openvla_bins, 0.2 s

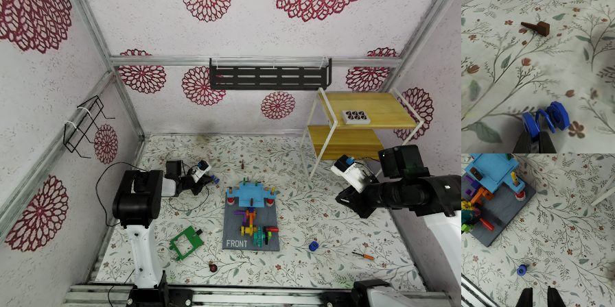R 315 126 607, -31 24 92, 79 -47 39, 15. L -97 116 960, 74 -5 67, 52 67 -52, 6. Camera 833, -1 -65 -76

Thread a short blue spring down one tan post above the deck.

128 128 128 128 128 128 41 128 128 128 128 128 129 0
